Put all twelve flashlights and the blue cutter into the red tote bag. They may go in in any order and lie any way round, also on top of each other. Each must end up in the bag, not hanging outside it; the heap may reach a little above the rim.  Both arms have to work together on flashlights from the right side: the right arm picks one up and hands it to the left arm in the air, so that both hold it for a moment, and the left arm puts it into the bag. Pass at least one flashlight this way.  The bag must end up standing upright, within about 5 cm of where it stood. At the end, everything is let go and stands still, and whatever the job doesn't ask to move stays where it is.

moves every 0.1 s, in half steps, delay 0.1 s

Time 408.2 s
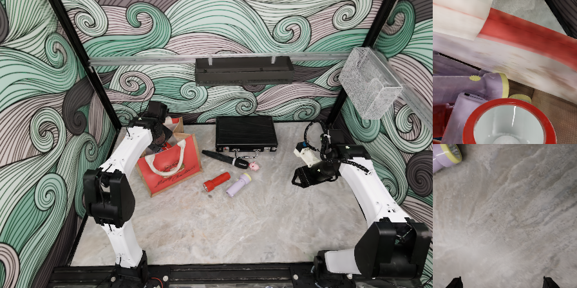C549 R569681361470591528591519537058 L437678407486584552557464574045

L541528505510482455490
L539522511507482453490
L532506514507486460490
L530518510498486459490
L524530508491486459490
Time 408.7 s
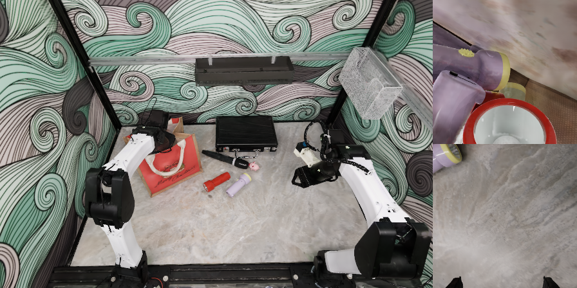C549 R569681361470591528591519537058 L442685408498585552541453578045

L521532505489488465490
L525530503489490465490
L527520500488490466490
L527516500488490466490
L522512501488492472490
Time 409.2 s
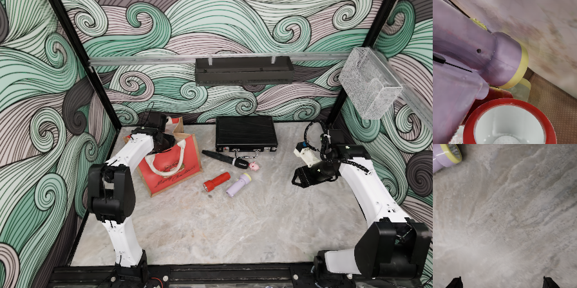C549 R569681361470591528591519537058 L444693408510589545525454585045

L521506498490494473490
L520504497491494476490
L521512495487494473490
L521516495485494474490
L520518493485496477490
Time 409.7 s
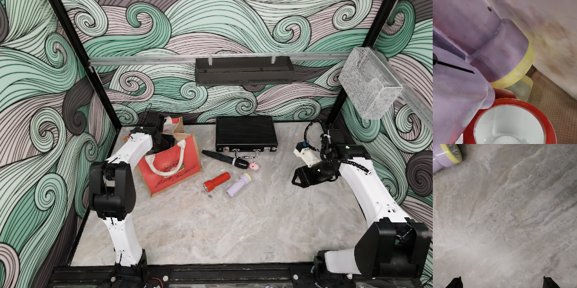C549 R569681361470591528591519537058 L445694409517588543518454587045

L517516487487498483490
L516516485488498486490
L515516486488500489490
L515516486488500489490
L515516486490500490490
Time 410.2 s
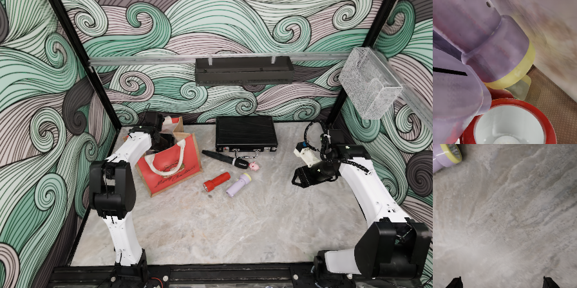C549 R569681361470591528591519537058 L445694409520588543515454588045

L514516488489500492490
L512516487490500493490
L507516488491500496490
L504514491494500498490
L502514491
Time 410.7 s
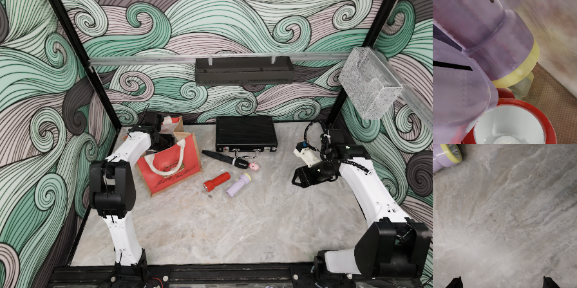C549 R569681361470591528591519537058 L446694409524588541512456589045

L500514493
L500514493
L500514493
L500512493
L500512493
L499512494
L499512494
L499512494
L498510493
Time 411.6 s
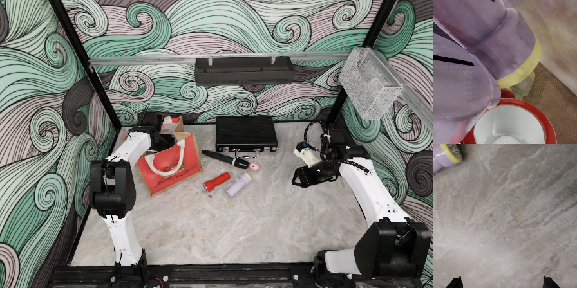C549 R569681361470591528591519537058 L446694409524588540512456589045

L498510493
L496510495
L496510495
L496510495
L496510495
L496510495
L496510495
L496510495
L496510495496500502514
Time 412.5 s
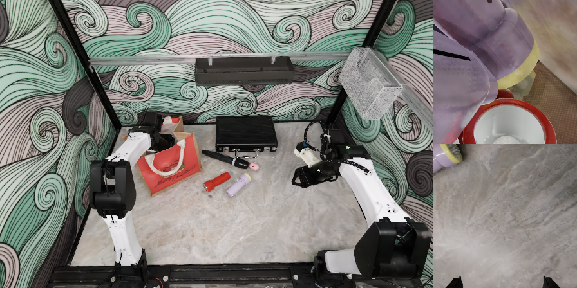C549 R569681361470591528591519537058 L446694409525588540512456589045

L496510495496500502512
L496510495496500502510
L496506482492500504500
L494502478492500504500
L495502479492500504500
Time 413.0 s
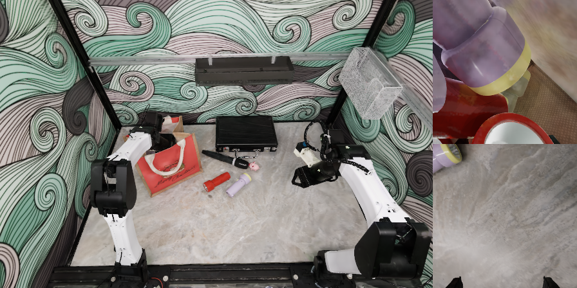C549 R569681361470591528591519537058 L447695411525587542511454588055

L489488482501504518500
L485472484509508531500
L477458483517514545500
L471444486522516551500
L467426488527520555500
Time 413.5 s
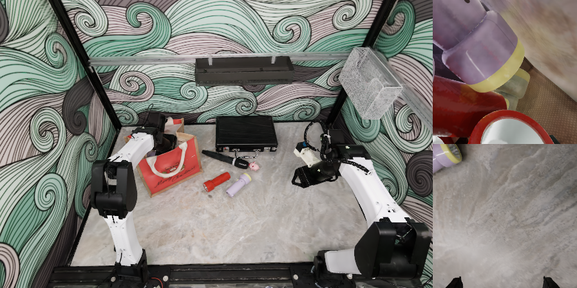C549 R569681361470591528591519537058 L446694409515588545521453586055

L466410495531520555500
L465384504531524555500
L470348528541526552500
L471354543543518539500
L477364545542510524500
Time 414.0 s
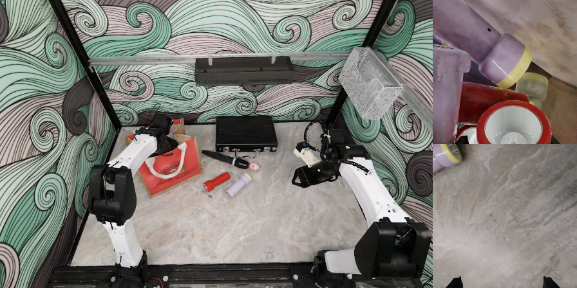C549 R569681361470591528591519537058 L442690403494591542548465581055

L472336552542514524500
L479346552543512516500
L484356555543510512500
L476346549540514520500
L479358546538512516500
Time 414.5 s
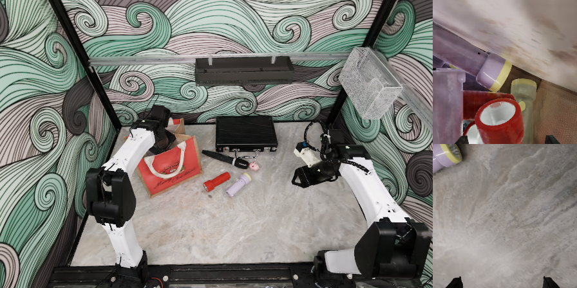C549 R569681361470591528591519537058 L440681403489589543558470576055

L484364553542508511500
L490358540535516516500
L495332531528526523500
L496334539533522519500
L508354523528528523500
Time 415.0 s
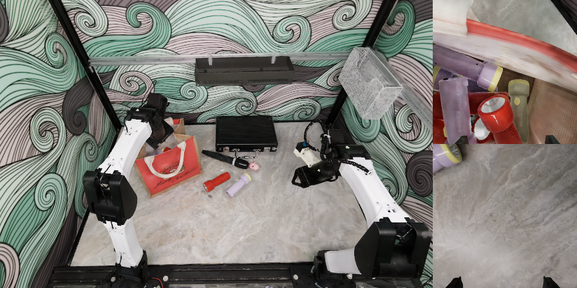C549 R569681361470591528591519537058 L439661406487586550569472567055

L522388501515534526500
L541398495512542528500
L549398494513546527500
L551416488511546525500
L554428487511546523500
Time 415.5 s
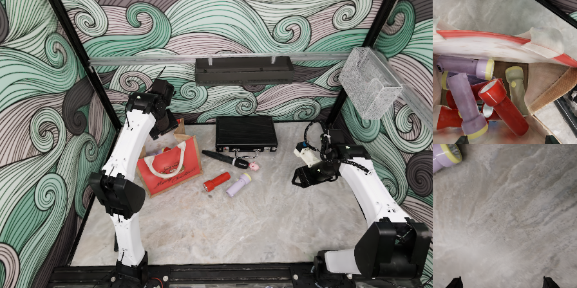C549 R569681361470591528591519537058 L448652399487588545587489547055

L557446487509548521500
L560454489509548519500
L565462493509548514500
L567470497511546513500
L564482490507546510500
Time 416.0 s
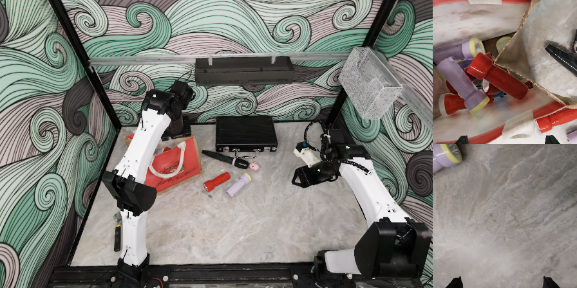C549 R569681361470591528591519537058 L462654392489592538598505517055

L562492486503546510500
L559504487500544507500
L560512489496544505500
L559524491495544504500
L559528494494544501500
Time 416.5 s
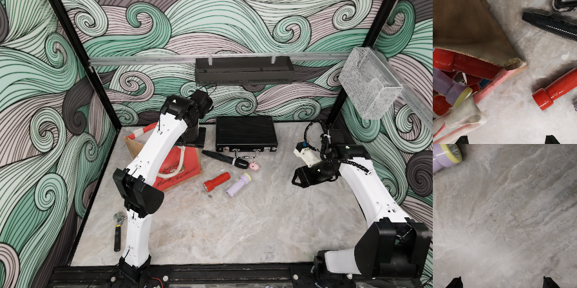C549 R569681361470591528591519537058 L474662386490595530598514488055

L558534498494544498500
L560534509498542493500
L560540517500542490491
L564542524502542487491
L568542535506544482495
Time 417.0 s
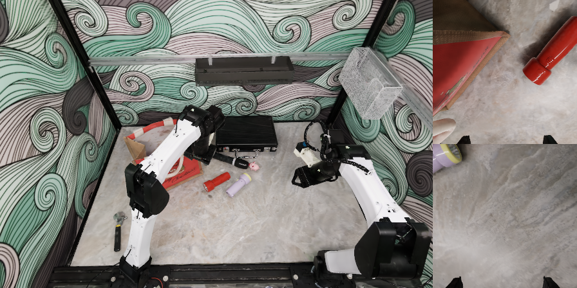C549 R569681361470591528591519537058 L479677378487599511590516460048

L571542542508544479500
L567542544511542475500
L566536546512538474500
L561522549515532473500
L560512554517528473500
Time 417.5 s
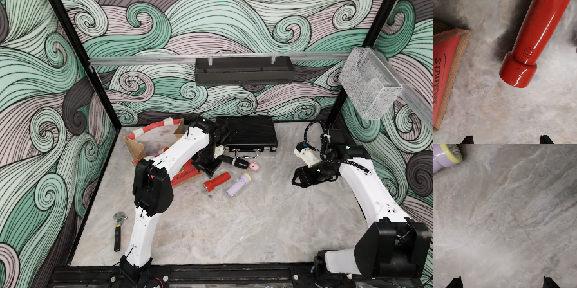C549 R569681361470591528591519537058 L484691375489599499579508439048

L557506551519524474500
L551502549521520475500
L549500548521518475500
L548496550522516477500
L547494551522514477500
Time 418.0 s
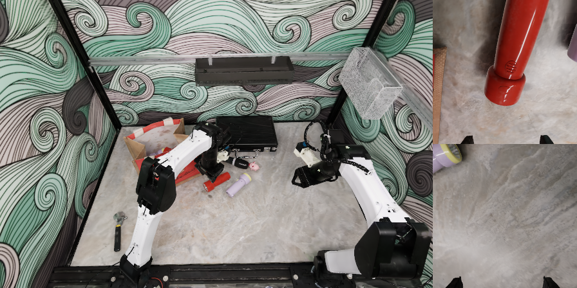C549 R569681361470591528591519537058 L486697375492600495572503431048

L547492551522512477500
L545492550522512477500
L545490550522510477500
L542486551524508478500
L543482554525504479500
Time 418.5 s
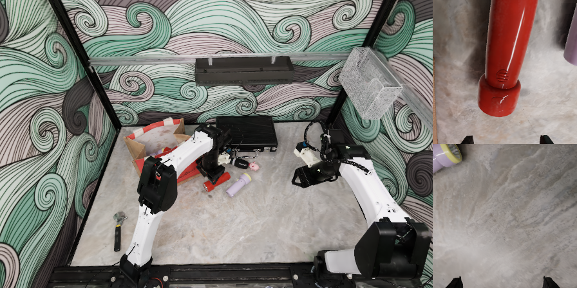C549 R569681361470591528591519537058 L487700375493600493568500427048

L541478552525504479500
L541476552525502479500
L540476554525502479500
L540474554525502479500
L538474550524502481500
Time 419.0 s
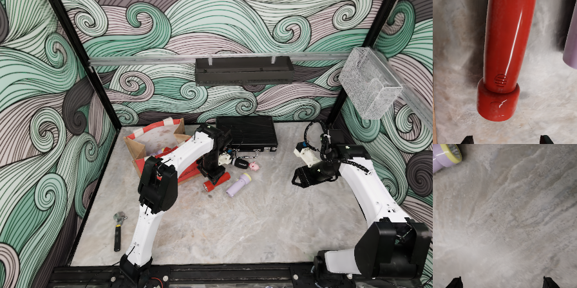C549 R569681361470591528591519537058 L488700375494600495567500426048

L531476545523500482500
L524482535517500487500
L515486523512500491500
L511486515509500494500
L505492506505500496500
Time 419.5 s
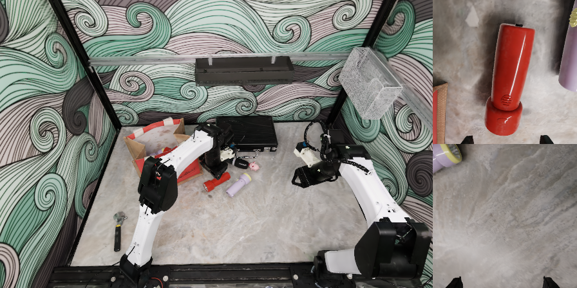C549 R569681361470591528591519537058 L492698380501600503567502426048

L502494501
L498494499
L497494498
L495494496
L496494495
L498494496
L498496496
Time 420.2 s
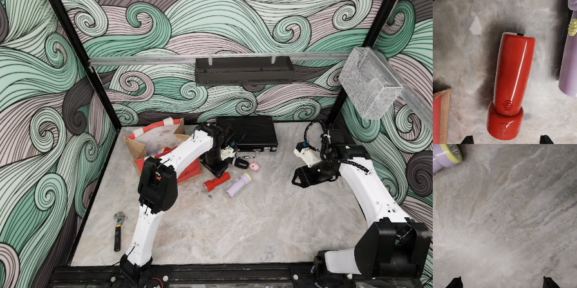C549 R569681361470591528591519537058 L493698381502600504567502426048

L495500496
L495502496
L497502498
hold
hold
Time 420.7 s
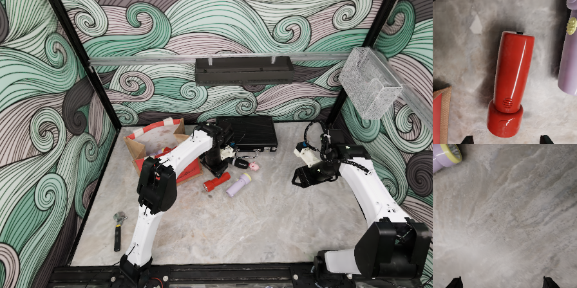C549 R569681361470591528591519537058 L492698381502600504567502426048

L509520504498508503500
L521540513495516504500
L529558521494522505500
L535578526492526507500
L527574515490520507500
L515572506491514506500
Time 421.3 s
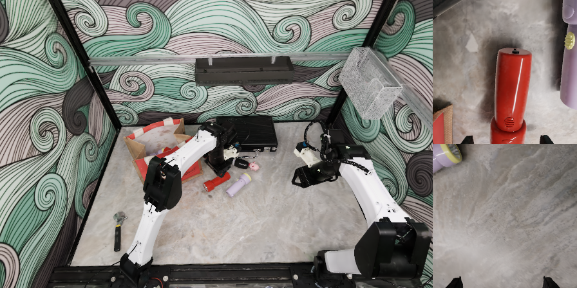C549 R569681361470591528591519537058 L496703384501600503559502419048

L511564505495510504500
L510562507496506502500
L509568504495506504500
L508570503495504504500
L506562502495504504500
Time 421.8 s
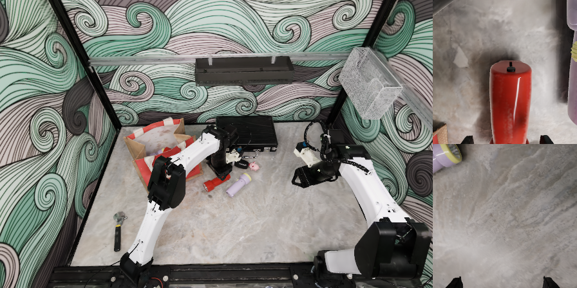C549 R569681361470591528591519537058 L497708385500600503556502417048

L504560501495502504500
L506558502495502504500
L504560501495502504500
L503562500494502505500
L503562500494500505500
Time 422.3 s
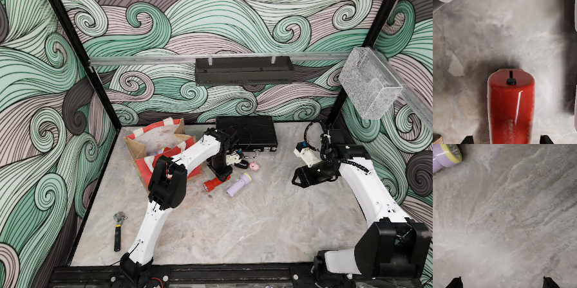C549 R569681361470591528591519537058 L497711385501600503555502417048

L503556500494500505500
L502550497494500505500
L502546497494500505500
L501546496494500505500
L501546496494500505500
L500546497494500505500
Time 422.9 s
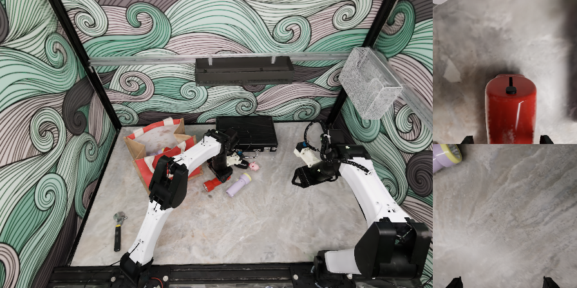C549 R569681361470591528591519537058 L498714385500600502555502416048

L500540497495500504500
L500524497
L500506500
L502496504
L502494504
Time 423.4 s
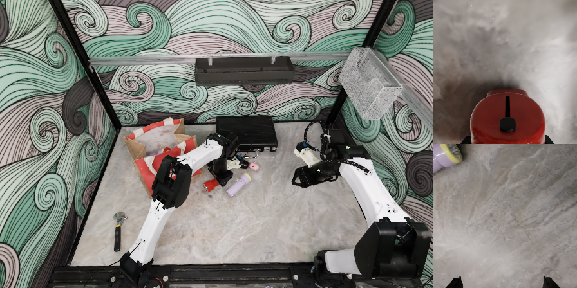C549 R569681361470591528591519537058 L498719384498600500555501416048

L502494501
L500494500
L500494500
L500494500
L500494500
L500494500
L500496500
L500496500500500500470
L500496500500500500470
L500496500500500500483
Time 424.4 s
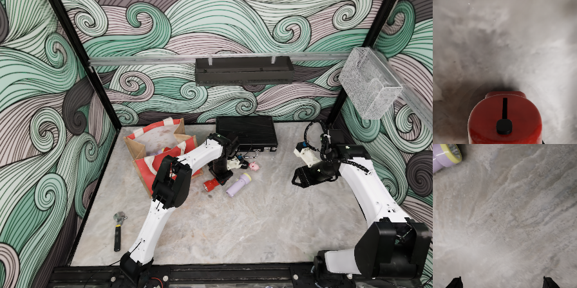C549 R569681361470591528591519537058 L498719384498600500555501416036

L502496501500500500483
L500496503501500498483
L500460503
L502424504
L494380501504490501490
L483358493504482501490
L461362476505466504490
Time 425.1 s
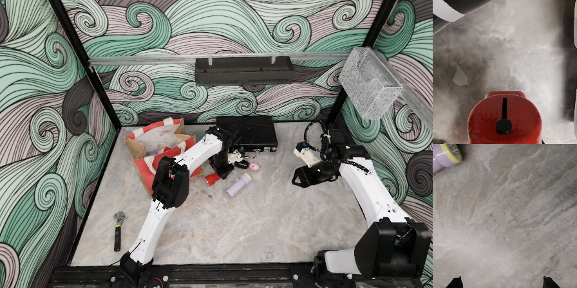C549 R569681361470591528591519537058 L500705387502600504557502418036

L445360470506456505490
L438366469512448504490
L441372476517444500490
L437388481519442501490
L433406486517440500490
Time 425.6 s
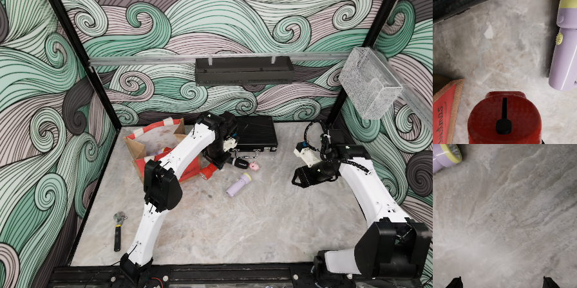C549 R569681361470591528591519537058 L493682382501599511576506435036

L429424488516440502490
L428432490517440500490
L427432491518440499490
L428430494521440495490
L428432497522440497490
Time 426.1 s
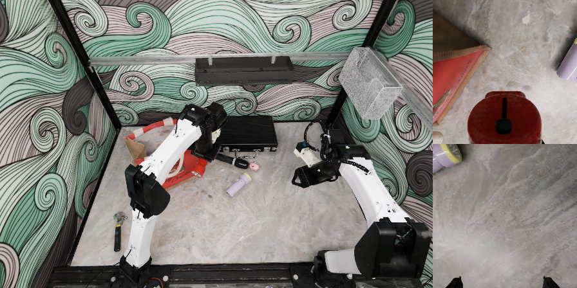C549 R569681361470591528591519537058 L483669379498598519593509464036

L428438497521440495490
L431444499521440495490
L431448499521440495490
L430450501522440494490
L432452502522440494490
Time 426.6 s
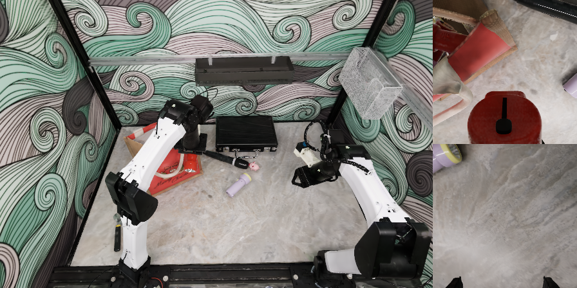C549 R569681361470591528591519537058 L472659379495596529600506498036

L433452503521440491490
L436454506523440489490
L438456507523442489490
L439458505523442489490
L445460507523444489490
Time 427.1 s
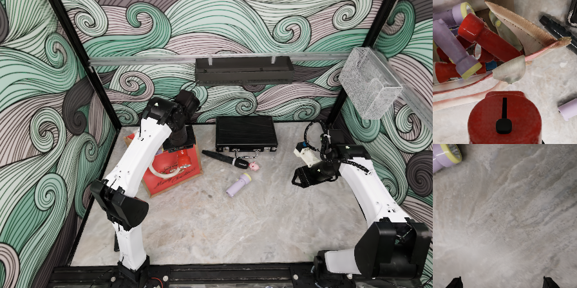C549 R569681361470591528591519537058 L463651379492593536595497531036

L447464508521448491490
L460474508516462495490
L470482508514474498490
L479486505510484500490
L484486505509490502490
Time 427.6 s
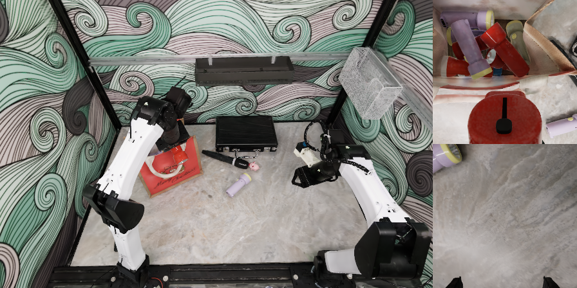C549 R569681361470591528591519537058 L458648379489591539587490548036

L484486508510492503490
L484486508510492503490
L485486507509494502490
L489490505506496502490
L495496504
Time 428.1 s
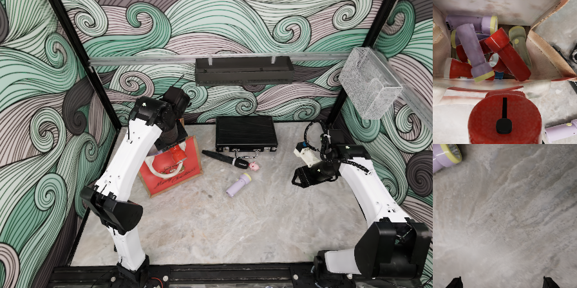C549 R569681361470591528591519537058 L456647379487590542586489551036

hold
L502502504
hold
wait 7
L485500524501494498490
L465498548502488497490
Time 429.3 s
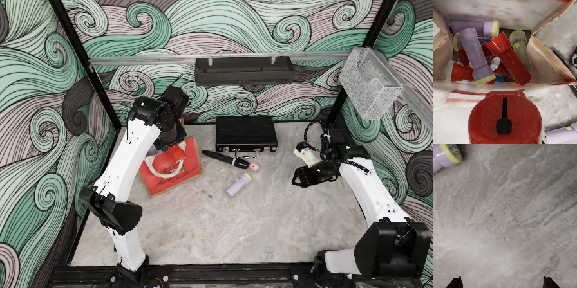C549 R569681361470591528591519537058 L455646380486589543585489551036

L454498563504484495490
L450508568501482496490
L457514565501484496490
L463516560500484493490
L461528556502482491490
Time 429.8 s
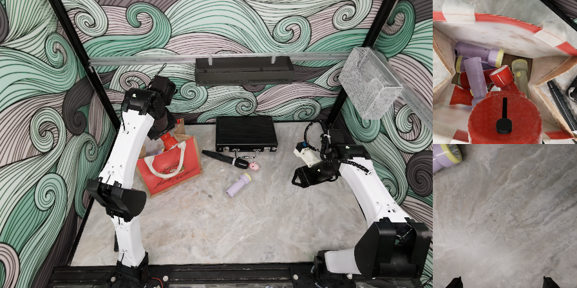C549 R569681361470591528591519537058 L444646394481587545576484563036

L460538558503478490490
L465542554503478490490
L478564553504476488490
L489586546503476485490
L496586536505476484490
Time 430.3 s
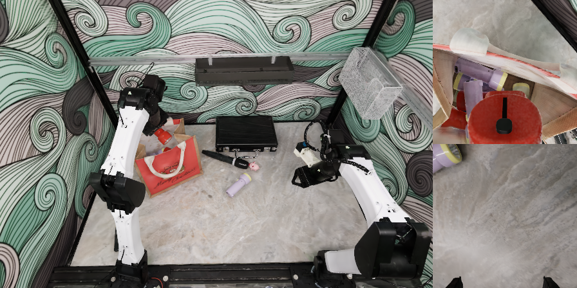C549 R569681361470591528591519537058 L436657403477589540566483574036

L504564525513476479490
L511542518521474478490
L517534507519476477490
L523542502515478476490
L528546498510478473490
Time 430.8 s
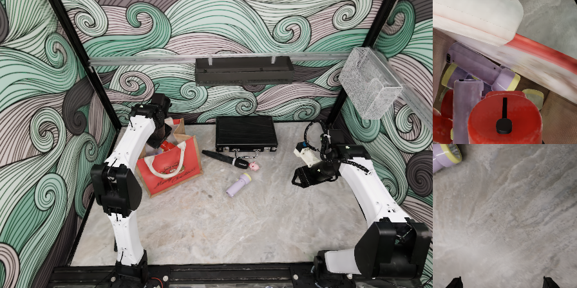C549 R569681361470591528591519537058 L436675404479591537552479583036

L530548492506480475490
L526528495507484478490
L524518498505486476490
L520512500502486477490
L520518497498486476490
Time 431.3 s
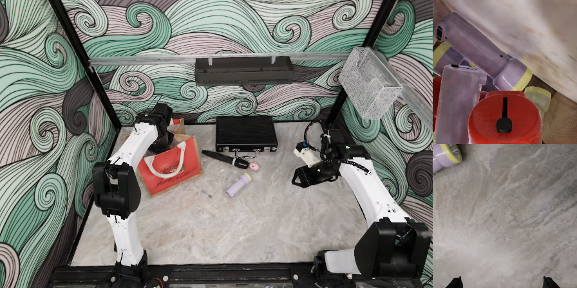C549 R569681361470591528591519537058 L439684403486593534540474588036

L519524494494488478490
L513530492491488481490
L512536491489488482490
L512540491486488482490
L513544489483488480490
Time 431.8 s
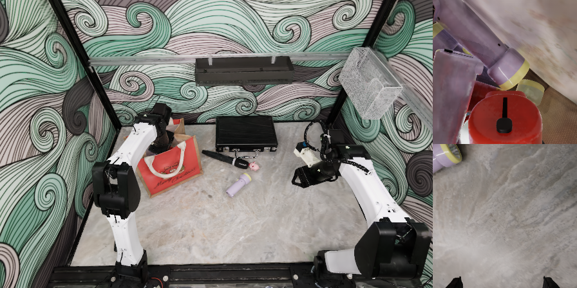C549 R569681361470591528591519537058 L440685404491594533532471590036

L513548489481488479490
L513546489481490481490
L511544485481494486490
L510542483482498491490
L509542482480498493490
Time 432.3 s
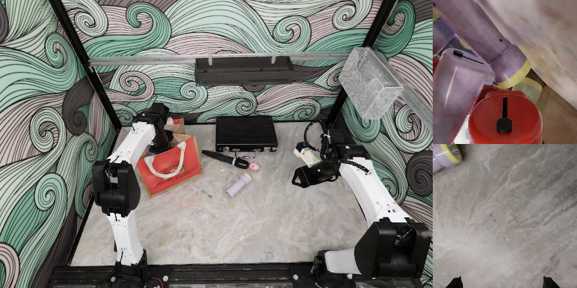C549 R569681361470591528591519537058 L441686405497595532525470592036

L507542480482500494490
L507540480482500494490
L504538481482500497490
L501536478484500498490
L499534477484500501490
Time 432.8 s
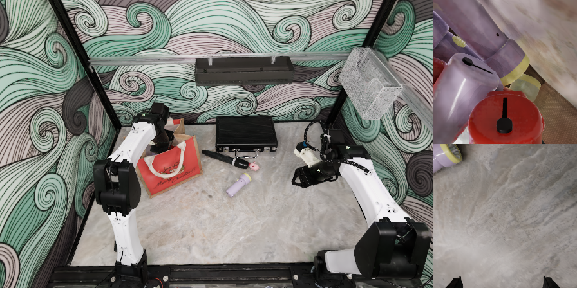C549 R569681361470591528591519537058 L442687405500595532524469592036

L498532476484500501490
L498532476484500501490
L498532476484500501490
L498532476484500501490
L498532476486500502490
L498530476486500502490
L498530476486500502490
L498530476486500502490
L498530476486500502517
L498530476486500502517
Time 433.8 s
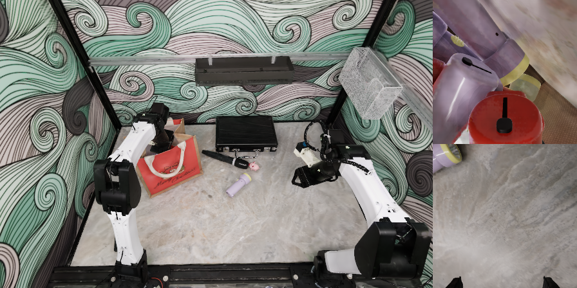C549 R569681361470591528591519537058 L442687405500595531524470592037

L498530476486500502514
L498522479488500503500
L497522478488500503500
L497522478488500503500
L494506481495508514500
